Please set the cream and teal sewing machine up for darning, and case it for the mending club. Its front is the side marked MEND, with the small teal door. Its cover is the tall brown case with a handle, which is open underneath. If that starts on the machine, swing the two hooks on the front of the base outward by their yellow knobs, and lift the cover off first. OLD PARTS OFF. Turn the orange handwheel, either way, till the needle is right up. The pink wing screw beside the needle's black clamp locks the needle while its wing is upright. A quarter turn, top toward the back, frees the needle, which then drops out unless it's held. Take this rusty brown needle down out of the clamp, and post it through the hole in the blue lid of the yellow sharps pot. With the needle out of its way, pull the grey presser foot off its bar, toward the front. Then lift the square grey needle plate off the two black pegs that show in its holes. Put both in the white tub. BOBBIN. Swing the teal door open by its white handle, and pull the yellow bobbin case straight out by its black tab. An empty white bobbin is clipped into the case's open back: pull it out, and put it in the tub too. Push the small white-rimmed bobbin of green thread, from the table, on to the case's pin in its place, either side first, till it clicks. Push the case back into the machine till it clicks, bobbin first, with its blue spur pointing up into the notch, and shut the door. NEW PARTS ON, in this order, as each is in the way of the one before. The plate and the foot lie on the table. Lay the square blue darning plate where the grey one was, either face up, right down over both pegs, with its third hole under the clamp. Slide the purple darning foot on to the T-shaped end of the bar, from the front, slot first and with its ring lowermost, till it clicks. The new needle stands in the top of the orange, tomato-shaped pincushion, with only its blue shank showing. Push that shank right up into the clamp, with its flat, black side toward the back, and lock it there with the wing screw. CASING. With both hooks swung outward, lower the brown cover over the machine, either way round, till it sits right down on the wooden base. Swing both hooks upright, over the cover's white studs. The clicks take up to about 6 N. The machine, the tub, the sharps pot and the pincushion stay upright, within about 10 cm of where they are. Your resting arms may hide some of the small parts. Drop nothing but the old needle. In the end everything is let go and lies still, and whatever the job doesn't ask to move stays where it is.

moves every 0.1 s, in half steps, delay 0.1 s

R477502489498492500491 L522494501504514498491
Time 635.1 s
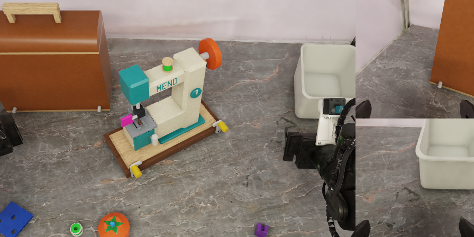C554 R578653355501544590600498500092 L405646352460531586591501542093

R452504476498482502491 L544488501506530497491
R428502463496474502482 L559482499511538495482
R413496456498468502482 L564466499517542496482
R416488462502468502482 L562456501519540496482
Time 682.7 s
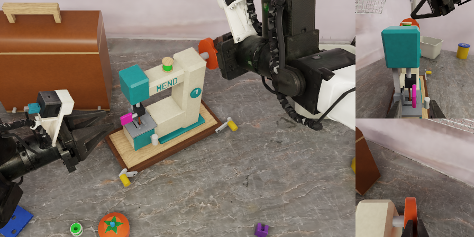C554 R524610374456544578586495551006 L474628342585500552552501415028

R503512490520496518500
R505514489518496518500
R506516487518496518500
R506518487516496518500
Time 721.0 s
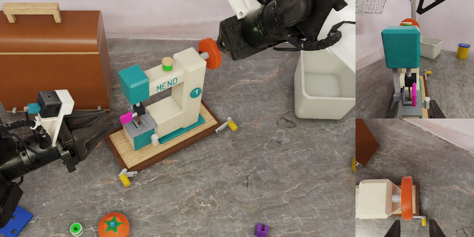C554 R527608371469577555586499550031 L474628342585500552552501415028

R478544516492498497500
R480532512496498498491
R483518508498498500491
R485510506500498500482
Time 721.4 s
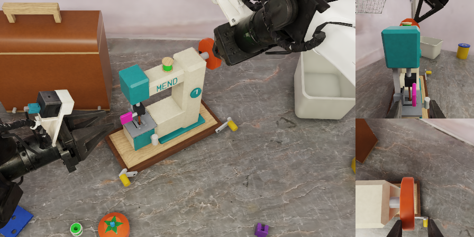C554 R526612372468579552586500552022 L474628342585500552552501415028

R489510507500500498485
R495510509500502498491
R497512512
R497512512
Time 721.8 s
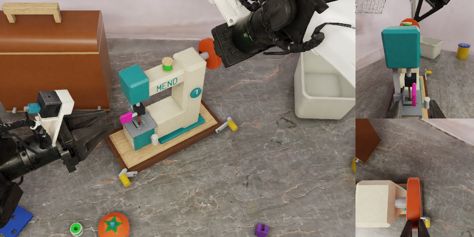C554 R525612372468579552585500552006 L474628342585500552552501415028

R495512509
R495512509
R495512509
R490502519513500506500
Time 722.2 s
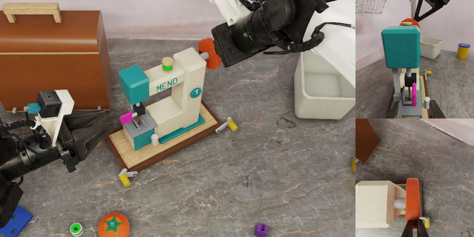C554 R525612372468579552585500552006 L474628342585500552552501415028

R485492528527500513500
R485490526534500518500
R487490527538500521500
R487490525538498523500
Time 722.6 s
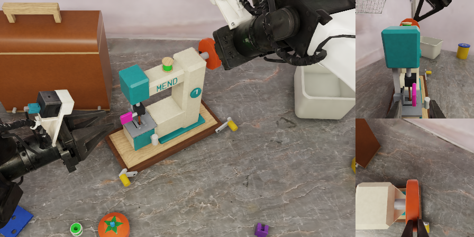C554 R525612372465572560586499552006 L474628342585500552552501415028

R489492523538498523500
R492498515534498522500
R498508504528500519500
R503514490522500517500
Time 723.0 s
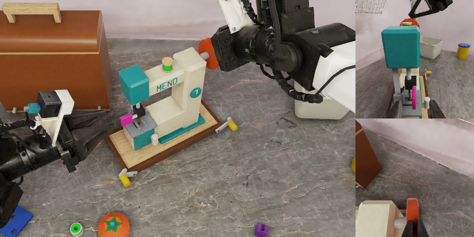C554 R523609376457550575586496552006 L474628342585500552552501415028

R508516483518498516500
R511518479516498514500
R511520479516498514500
R511520477514498514500
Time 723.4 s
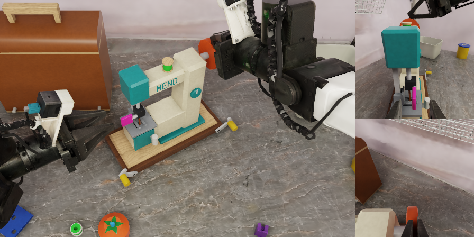C554 R523609376454536581586496551006 L474628342585500552552501415028

R511522477514498514500
R513524477513496514500
R511524477513496514500
R511526477511496513500
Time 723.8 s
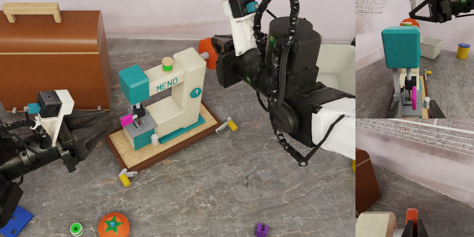C554 R523609375451520585586495551006 L474628342585500552552501415028

R511526479511496513500
R508526481511496511500
R506526483513496512500
R504526486513496512500
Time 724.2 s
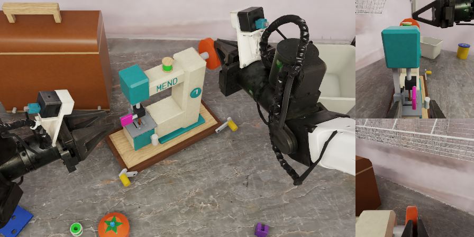C554 R524609373450507586586496550006 L474628342585500552552501415028

R504526486513496514500
R504530486513496512500
R504532486511496511500
R503536488507496509500
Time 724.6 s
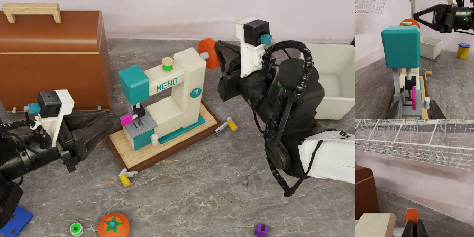C554 R525610373450491586587496549006 L474628342585500552552501415028

R503542490503494508500
R501554492496494504500
R500566496490494501500
R500566496484496496500
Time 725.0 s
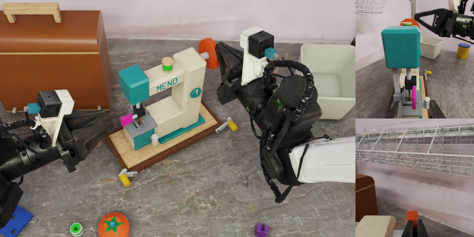C554 R525610372451481585587497550006 L474628342585500552552501415028

R498566498480496496500
R498566498477496493526
R498566498475496491526
R496566498475496491515
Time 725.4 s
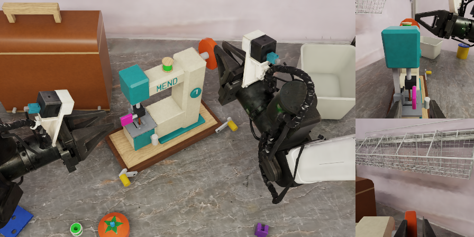C554 R526612373451482585587497549031 L474628342585500552552501415028

R498546496481496494500
R498514496492496497500
R498496496
R504498486494498497500
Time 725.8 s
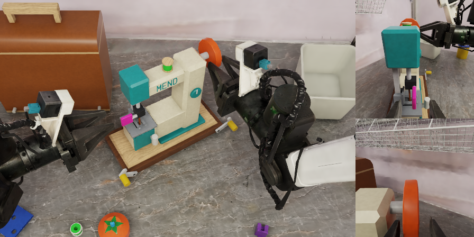C554 R525620372449492586586499551031 L474628342585500552552501415028

R511506477489498495500
R515502476483500492500
R515490478483500490500
R514484486483502490500
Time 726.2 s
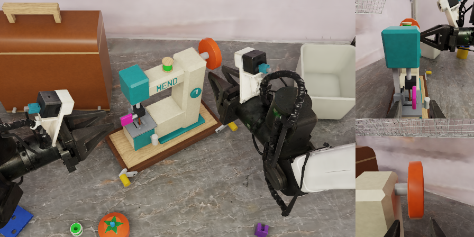C554 R526623369448502585585501552031 L474628342585500552552501415028

R511490489481502488500
R509494495480502486500
R506490501480502484500
R503476506482502484500
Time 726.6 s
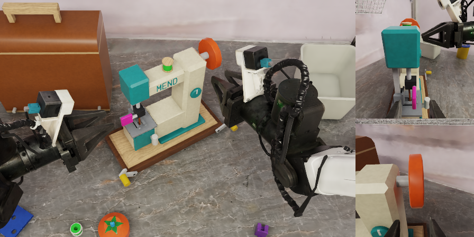C554 R527625367448517584585503552031 L474628342585500552552501415028

R503466506486502484500
R503448508491502487500
R503436512499502490500
R503442510505502493500
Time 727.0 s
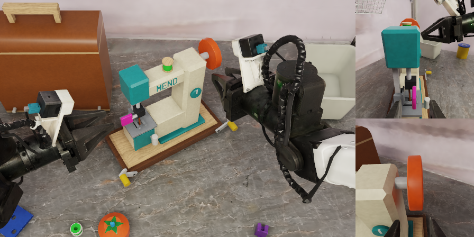C554 R527622367449527582585503552031 L474628342585500552552501415028

R503452508507502495500
R505464505506502497500
R505462507510502499500
R503454508512502499500
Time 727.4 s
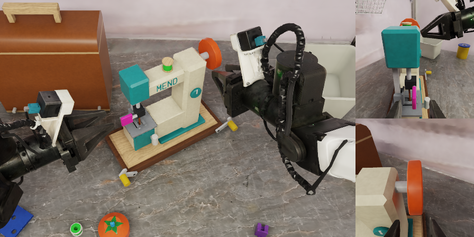C554 R527622367450531581585503552031 L474628342585500552552501415028

R501450508514502500500
R503454508514502502500
R504466504510502501500
R504484502
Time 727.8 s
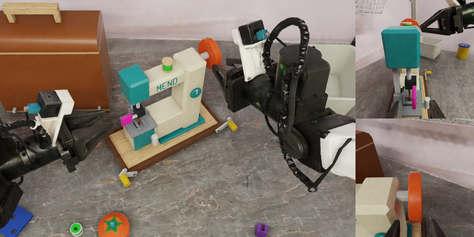C554 R527617368449527582585500552031 L474628342585500552552501415028

R500494504
R500496502
hold
hold
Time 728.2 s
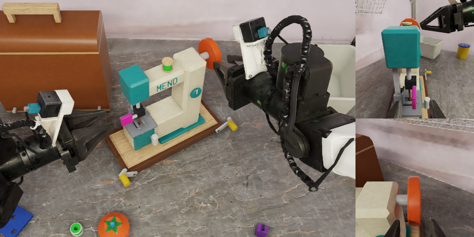C554 R527616368450526583585500552031 L474628342585500552552501415028

hold
R502514498487500492500
R503528492471502487500
R503526492466502482500
R505530489462500481500
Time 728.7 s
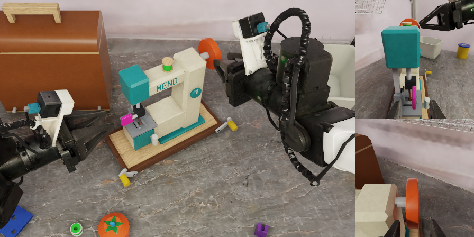C554 R527614369452531582586500551031 L474628342585500552552501415028

R504532484460500479500
R502536482458498479500
R500538482458498477500
R498548482456498477500
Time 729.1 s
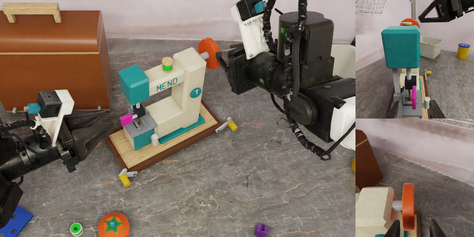C554 R528609370455544578586499550031 L474628342585500552552501415028

R496560483452498476500
R494566483450498476500
R494566483449498474500
R494562481451498474500
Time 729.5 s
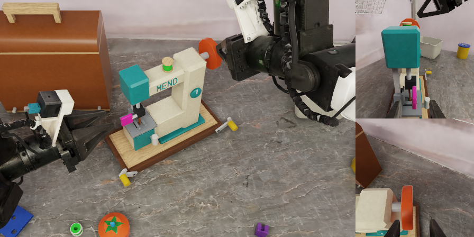C554 R528609371460556572587499550031 L474628342585500552552501415028

R494560483453498474500
R494562481452498476500
R494562481454496479500
R494560481458496479500
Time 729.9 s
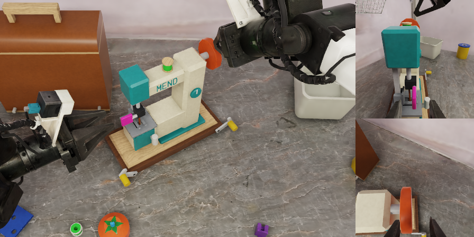C554 R526608374465568564587498550031 L474628342585500552552501415028

R491552487466496484500
R489544493471496487500
R489544489477496489491
R492548485479496491491
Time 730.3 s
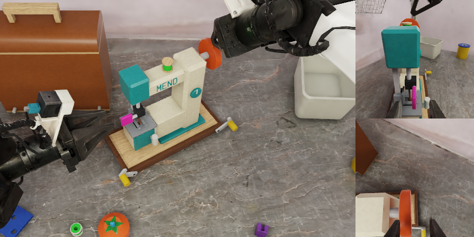C554 R525607376467573560587498550026 L474628342585500552552501415028

R494552479479496491482
R494550481481498492484
R494548485483498494490
R492546485485496494500
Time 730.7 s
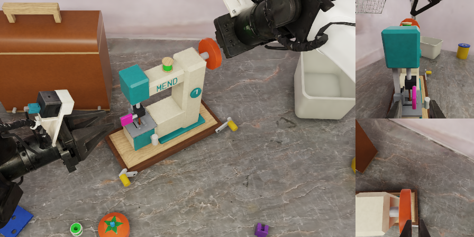C554 R525609375468575558587498550005 L474628342585500552552501415028

R493542487485498494500
R497528490488498497500
R497526490490498497500
R492514501505498505500
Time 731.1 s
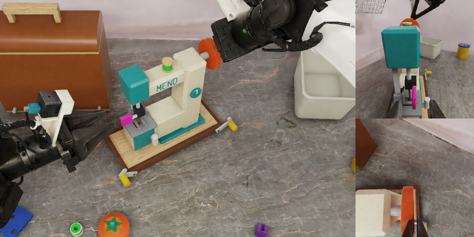C554 R525611374469577556586498551005 L474628342585500552552501415028

R489502511519498512500
R489502511526498517500
R489500509530496520500
R489502507530496520500
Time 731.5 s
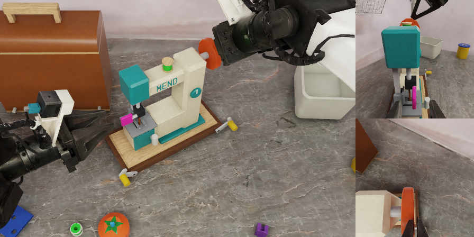C554 R525610374466570563586497550005 L474628342585500552552501415028

R491502507530496522500
R491502505530496522500
R492504503529496524500
R494504501527496523500
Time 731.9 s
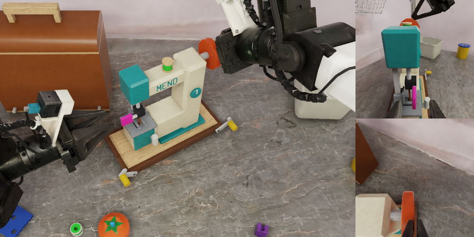C554 R525610374460554574586495550005 L474628342585500552552501415028

R494506499527496523500
R494508497525494523500
R496510496524494521500
R499512494522494521500
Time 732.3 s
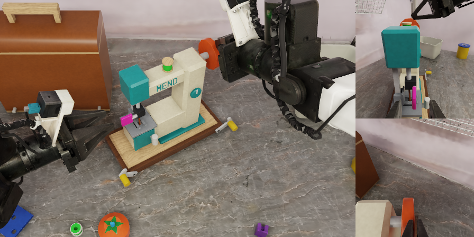C554 R525610374456538581587495550005 L474628342585500552552501415028

R499514490522494521500
R501516488522496519500
R501518488520496518500
R502518486518496518500
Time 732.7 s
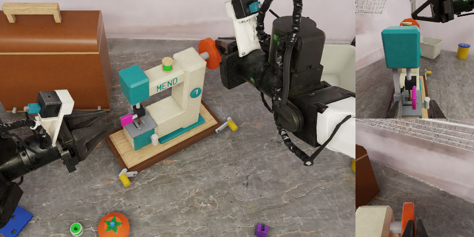C554 R525610374453522585587495549005 L474628342585500552552501415028

R502520486516494518500
R501520488518494516500
R503520490518494516500
R503522490518494516500
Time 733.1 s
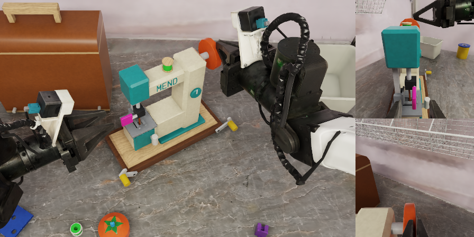C554 R525610373451509587587495549005 L474628342585500552552501415028

R503524490516494516500
R503526490516496514500
R503530490514496514500
R503534490511496511500
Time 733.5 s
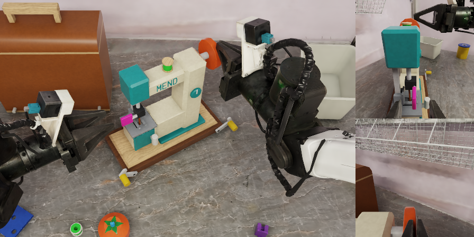C554 R525610373451492587587495549005 L474628342585500552552501415028

R503540490507496511500
R503552492497496506500
R503564494492496503500
R500566496486496500500
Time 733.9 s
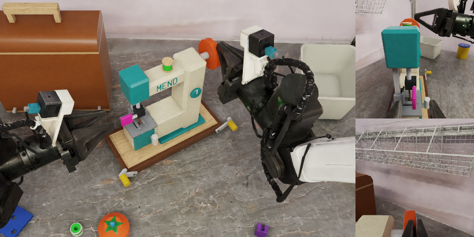C554 R525610373451483585587496549005 L474628342585500552552501415028

R500566496482496498500
R500566498478496495500
R500566498476496495527
R500566498476496495527
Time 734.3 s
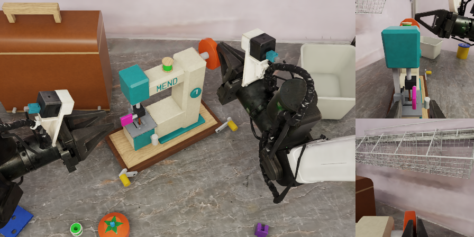C554 R525612373451483585587497549024 L474628342585500552552501415028

R498566498477496493515
R502530496490498499500
R506466499509500505500
R506442501519500508500
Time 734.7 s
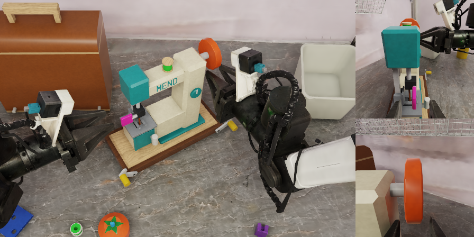C554 R524626372448499586586501552031 L474628342585500552552501415028

R511442491519502508500
R512442485519500508500
R514448480517502506500
R514456482516502504500
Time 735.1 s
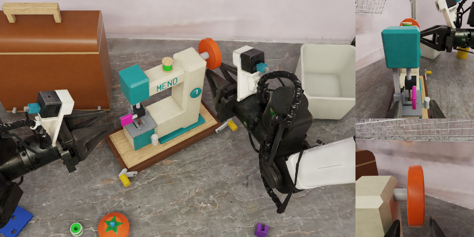C554 R525623370448495585585501552031 L474628342585500552552501415028

R516466484514502504500
R516472486512502503500
R518476484510502503500
R516472486510502503500
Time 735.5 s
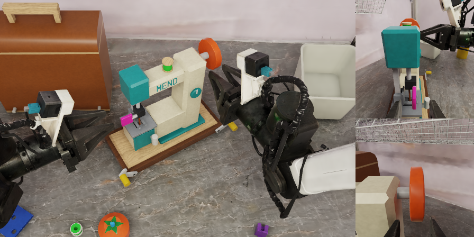C554 R526623368448495585585501552031 L474628342585500552552501415028

R513468489512502503500
R511466493512502503500
R509468495512502503500
R509470495510502503500
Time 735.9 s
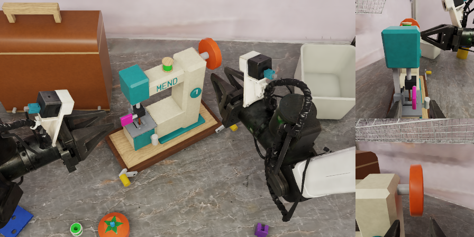C554 R526623368448495585585501552031 L474628342585500552552501415028

R509470495510502503500
R508470497510502503500
R508474497510502503500
R504484498506502501500
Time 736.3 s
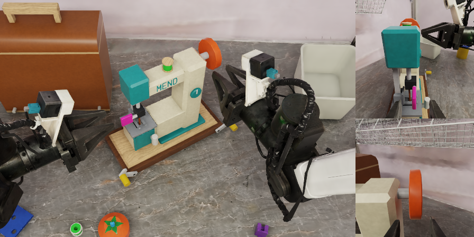C554 R527620367448492585585500552031 L474628342585500552552501415028

R502494500
hold
hold
hold
